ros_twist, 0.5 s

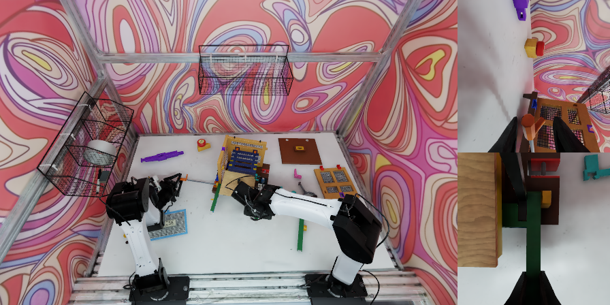R 259 -53 78, 38 -8 -92, -23 -97 -1, 14. L 418 281 65, 87 -46 -16, 17 -3 99, 35. Camera -119 63 905, 63 -1 -77, -2 -100 -1

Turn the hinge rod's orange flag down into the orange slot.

right_twist: {linear: {x: 0.000, y: 0.000, z: 0.000}, angular: {x: 0.00, y: 0.00, z: 0.00}}
right_gripper: {position: 0.000}
left_twist: {linear: {x: 0.003, y: 0.000, z: 0.001}, angular: {x: 0.00, y: 0.00, z: -0.01}}
left_gripper: {position: 0.036}
